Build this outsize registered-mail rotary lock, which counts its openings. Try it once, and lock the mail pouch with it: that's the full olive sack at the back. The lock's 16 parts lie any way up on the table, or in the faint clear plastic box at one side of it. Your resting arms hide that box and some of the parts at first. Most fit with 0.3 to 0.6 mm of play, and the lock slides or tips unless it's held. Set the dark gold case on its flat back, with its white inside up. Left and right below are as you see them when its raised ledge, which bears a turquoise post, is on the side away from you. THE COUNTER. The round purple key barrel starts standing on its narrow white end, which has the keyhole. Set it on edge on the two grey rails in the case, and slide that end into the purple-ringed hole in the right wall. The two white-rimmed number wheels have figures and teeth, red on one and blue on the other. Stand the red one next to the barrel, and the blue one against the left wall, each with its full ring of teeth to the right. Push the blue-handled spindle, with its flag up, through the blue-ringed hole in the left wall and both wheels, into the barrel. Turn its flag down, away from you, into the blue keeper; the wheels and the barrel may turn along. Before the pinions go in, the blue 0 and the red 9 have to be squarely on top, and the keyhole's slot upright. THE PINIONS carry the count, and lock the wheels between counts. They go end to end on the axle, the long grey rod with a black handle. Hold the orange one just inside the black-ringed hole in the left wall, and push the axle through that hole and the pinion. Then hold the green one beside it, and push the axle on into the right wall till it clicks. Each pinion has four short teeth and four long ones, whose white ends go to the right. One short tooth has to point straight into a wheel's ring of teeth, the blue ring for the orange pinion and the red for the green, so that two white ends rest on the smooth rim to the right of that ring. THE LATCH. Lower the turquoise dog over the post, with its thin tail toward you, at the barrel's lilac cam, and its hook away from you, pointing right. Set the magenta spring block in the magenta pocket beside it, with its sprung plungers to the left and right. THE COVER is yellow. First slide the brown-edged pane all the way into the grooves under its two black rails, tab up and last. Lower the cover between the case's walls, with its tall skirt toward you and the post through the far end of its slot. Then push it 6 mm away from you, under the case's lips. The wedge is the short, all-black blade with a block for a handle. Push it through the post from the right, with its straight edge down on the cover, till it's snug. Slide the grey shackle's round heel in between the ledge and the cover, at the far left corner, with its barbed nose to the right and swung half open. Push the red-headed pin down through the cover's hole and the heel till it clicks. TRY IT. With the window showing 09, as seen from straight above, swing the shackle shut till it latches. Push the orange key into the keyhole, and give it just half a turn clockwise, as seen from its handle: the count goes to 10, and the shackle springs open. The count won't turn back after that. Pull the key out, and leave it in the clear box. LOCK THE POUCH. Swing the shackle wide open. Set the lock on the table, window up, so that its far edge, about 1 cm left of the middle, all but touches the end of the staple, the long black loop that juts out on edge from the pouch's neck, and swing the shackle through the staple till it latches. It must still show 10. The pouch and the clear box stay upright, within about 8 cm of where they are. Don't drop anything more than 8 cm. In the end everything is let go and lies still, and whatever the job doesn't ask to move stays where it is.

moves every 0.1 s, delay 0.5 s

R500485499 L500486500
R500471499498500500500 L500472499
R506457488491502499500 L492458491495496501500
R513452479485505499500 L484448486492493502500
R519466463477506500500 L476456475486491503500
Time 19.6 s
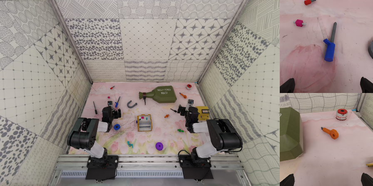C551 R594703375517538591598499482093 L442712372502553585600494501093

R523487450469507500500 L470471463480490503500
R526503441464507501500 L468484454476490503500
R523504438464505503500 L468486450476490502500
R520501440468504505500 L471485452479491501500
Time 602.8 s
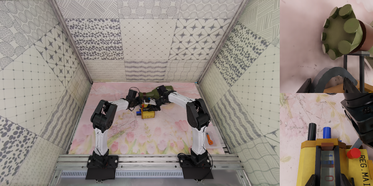C551 R514704369429571493490500599034 L497713393543573553584446506047

R509520495496502493490 L503504492497504500500
R509519495496502493490 L502503493497503500500
R509519495496502493490 L502503493497502500500
R509520495496502493490 L502503495497502500500
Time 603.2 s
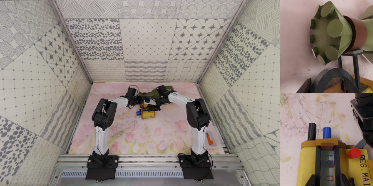C551 R514704369429571493490500599034 L499713394550573546584446493047

R509520495496502493490 L501501497
R509519495496502493490 L501500498
R509519495496502493490
R509520495496502493490
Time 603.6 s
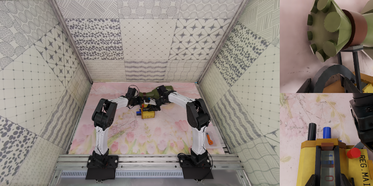C551 R514704369429571493490500599034 L500713393551574543584447492047

R509520495496502493490
R509520495496502493490
R509520495496502493490 L500500501501499500466
R509520495496502493490 L500500501501499500466
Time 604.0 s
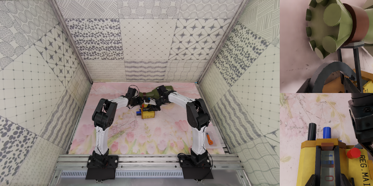C551 R514704369429571493490500599034 L500714392552575541584446492047

R509519495496502493490 L500500501501500500482
R509519495496502493490 L499501500500499500495
R509520495496502493490 L499501500500499500495
R509520495496502493490 L499501500500499500495
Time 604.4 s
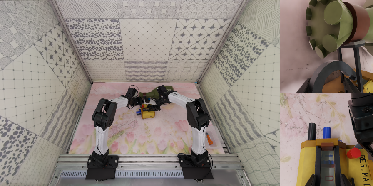C551 R514704369429571493490500599034 L500714392552575541584446492031

R509519495496502493490 L499501500500499500505
R509519495496502493490
R509519495496502493490
R509520495496502493490
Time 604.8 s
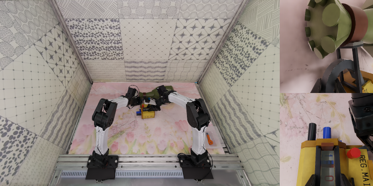C551 R514704369429571493490500599034 L500714392552574542584446492019

R509519495496502493490
R509520495496502493490
R509519495496502493490
R509519495496502493490
R507515496497502494490 L500500499500502500500
R505510498498501496490 L501500499500503501500
R507515496497502495490 L504500500500509501500
R509520495495502493490 L507501501500515501500
R508520494496501493490 L509501501500519501500
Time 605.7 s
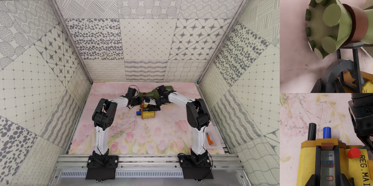C551 R514704369429571493490500599034 L500714392552574542583445492019

R506519493496500494490 L510501501499521500500
R505519492496500494490 L513499498501520500500
R504519491496499495490 L516497496501518499500
R502519490496498495490 L518495495504518498500
R501519489496498496490 L519493495503518496500
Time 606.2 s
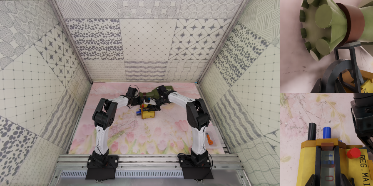C551 R514704369429571493490500599034 L502713392556574537583446484019

R499519488496497496490 L520492495503518495500
R498519487497496497490 L523491494503519494500
R498518487496496497490 L521491494503516494500
R497518486496496497490 L523490493503516494500
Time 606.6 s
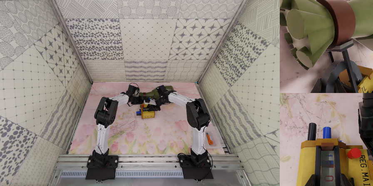C551 R514704369430571493490500599034 L504713393560575529580447473019

R496518485496496498490 L524488493503515493500
R495518485497495498490 L525488493502515493500
R496518485496495498490 L526487492502515492500
R496518485497496498490 L528485492503516491500
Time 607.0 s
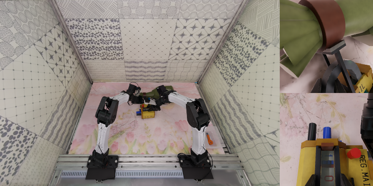C551 R514704369430571493489500599034 L505713393563574524577447464019

R496518485496496498490 L531484491504518490500
R496518485496496498490 L531484491504517490500
R496518485496496498490 L531483491504517490500
R496518485496496498490 L530483491505516489500
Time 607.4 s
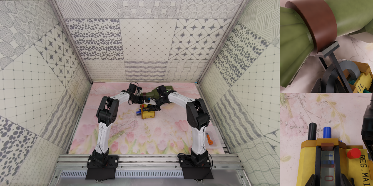C551 R514704369430571493489500599034 L506713393563574521575447460019

R496518485497496498490 L531483491505515489500
R496518485496495498490 L530483491505515489500
R496518485496496498490 L530483491505515489500
R496518485497496498490 L530483491505515489500
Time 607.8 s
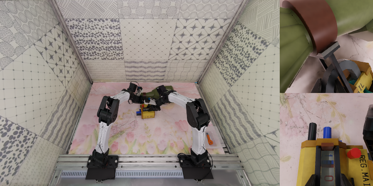C551 R514704369430571493489500599034 L506714393563575519575447460019

R495518485497495498490 L530483491505515489500
R496518485496496498490 L530483491505515489500
R498514489497497498490 L521488494504511491500
R499512492498498498490 L513492496503508493500
R501509495498499498490 L507496498502505495500
R502507497498500498490 L502498499501503496500
R502506498 L499500500501502497500
R503505499499501498490 L497501500
R504508498498501497490 L497501499500497500500
R506511498498502496490 L496502499499494502500
R507513497497502496490 L493502500499492503500
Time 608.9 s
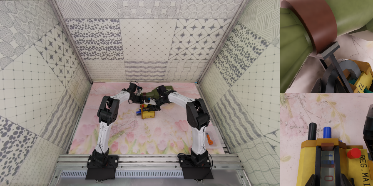C551 R514704369430571493489500599034 L506714393564575518574447459019

R508515497497503495490 L490503501499491503500
R509518496496503494490 L488503501499491503500
R510520496496503493490 L487503501499491503500
R511520496496503493490 L489504501499493504500
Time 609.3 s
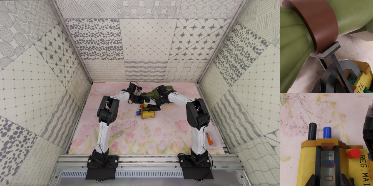C551 R514704369430571492489500599034 L506714393565574519574445461019

R510520496496503493490 L491504500499495504500
R510520495496503493490 L491504500499496504500
R509520495496503493490 L491503500499496504500
R510520495496503493490 L491503500499496504500
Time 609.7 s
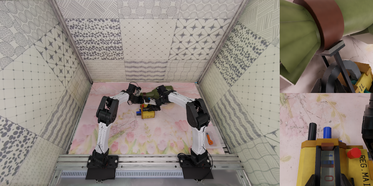C551 R514704369430571492489500599034 L505714393564573523576444466019

R510520495496503493490 L491504500499497505500
R509519495495503494490 L491503500499497505500
R509519494495503494490 L492503500499497504500
R509519494496503494490 L492503500499497504500
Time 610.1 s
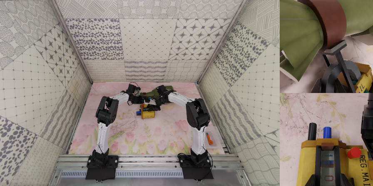C551 R514704369430571492489500599034 L505714393564573523576444467019

R508519494495503494490 L492503500499498503500
R508519494495503493490 L493504500498498503500
R509519494495503493490 L493503500499498502500
R509518494495503493490 L494502501
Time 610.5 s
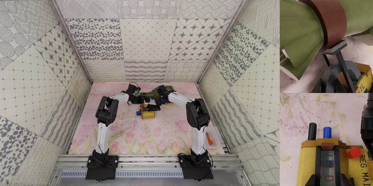C551 R514704369430571492489500599034 L505714393563573524577445467019

R509518495495503493490 L497501501499499501500
R509519495495503493490 L499500500500500500500
R509519495495503493490 L500500500
R509519495495503493490 L499500500500500500514
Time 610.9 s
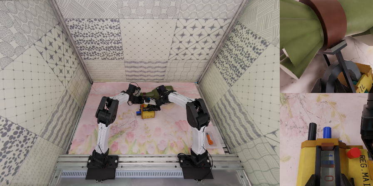C551 R514704369430571493489500599034 L505714393563574525577446467019

R509519495495503493490 L499501500499500500507
R509518495495503493490
R509518495495503493490 L503497498499502498500
R509519495495503493490 L503497499
R509519495495503493490 L503497499499501498500
R509519495495503493490 L503497499499501497500
R509519495495503493490 L503497499499501497500
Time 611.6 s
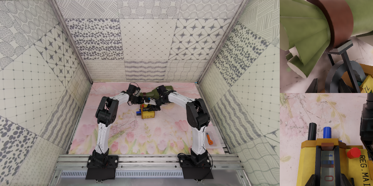C551 R514704369430571493489500599034 L504714393560575526579448468027

R509518495495503493490 L503497499499502498500
R509519495495503493490 L502498499
R509518495495503493490 L503497499
R509519495495503493490 L503497499
R509519495495503493490 L503497499
R509519495495503493490 L503498499
R509519495495503493490 L503498500
R509518495495503493490 L503499500
R509518495495503493490 L503499500
R509519495495503493490 L503500500
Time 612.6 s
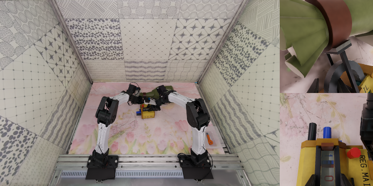C551 R514704369430571493489500599034 L504714393560576526579448468026

R509519495495503493490 L503500500
R509519495495503493490 L503500500
R509519495495503493490 L503500500
R509519495495503493490 L503500500
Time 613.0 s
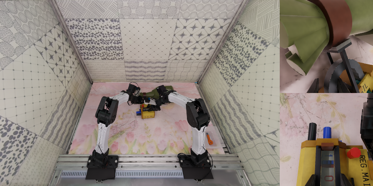C551 R514704369430571493489500599034 L504714393561576525579447469026

R509518495495503493490 L502500500
R509519495495503493490 L502500500
R509519495495503493490 L502500500
R509518495495503493490 L502500500
R509519495495503493490 L502500500
R509519495495503493490 L502500500
R509518495495503493490 L502500501
R509519495495503493490
R509518495495503493490
R509519495495503493490
R509518495495503493490
R505509498498501496490
R500500500500500500490
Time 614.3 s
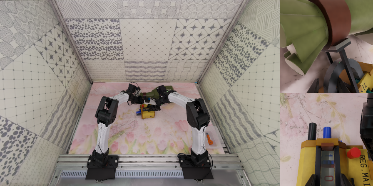C551 R514704369430571493489500599034 L504714392561575524578447468026

R500501500500500499514
R501501501500500499514
R502502501500500499513
R502501500
R502501499
hold
R502501499
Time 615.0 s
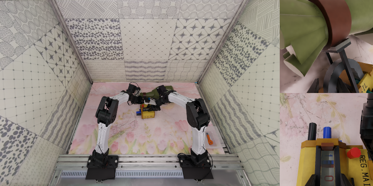C551 R514704369430571493489500599046 L504714393561575524578446468026

hold
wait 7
R504497500 L497497499
R507493501 L494494498
R515483502 L493491497
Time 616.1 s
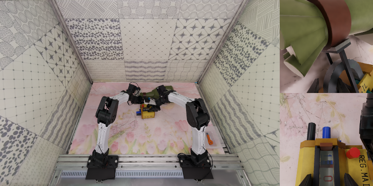C551 R514704369430571493489500599046 L504714393561575524578446468026

R521473505499502499500 L490488495
R516471507497507497500 L482477491
R506469507495512496500 L474465487
R497473505497510498500 L474465487
